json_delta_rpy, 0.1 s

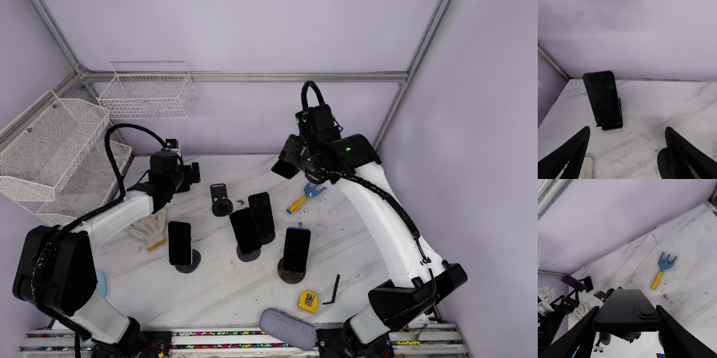R 393 -153 341, 71 13 -70, -24 -88 -41, 71. L 502 232 184, 86 9 -49, 7 -100 -6, 92. Camera -57 -62 795, 64 -1 -77, -1 -100 1

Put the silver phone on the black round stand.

{"right": {"grip": 0.62}, "left": {"position": {"x": 9.9, "y": 12.2, "z": -5.4}, "rotation": {"roll": -0.7, "pitch": 1.5, "yaw": 1.6}, "grip": 1.00}}
